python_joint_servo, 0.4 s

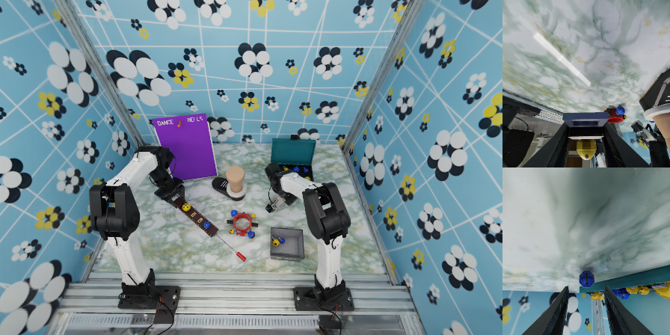R joints 22 116 78 -43 29 -107, 403 -232 33, 30 -40 -87, 81 59 1, 48. L joints -2 113 96 -85 17 -52, 322 247 115, -23 -28 -93, 79 -62 -1, 40. Camera -110 -53 880, 63 1 -78, 1 -100 0
right.servo_j([0.379, 2.027, 1.365, -0.744, 0.505, -1.860])
right.gripper.move(0.048)
left.servo_j([-0.028, 1.974, 1.668, -1.480, 0.292, -0.909])
left.gripper.move(0.040)

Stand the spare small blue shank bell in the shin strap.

right.servo_j([0.377, 2.060, 1.364, -0.726, 0.495, -1.870])
left.gripper.move(0.000)
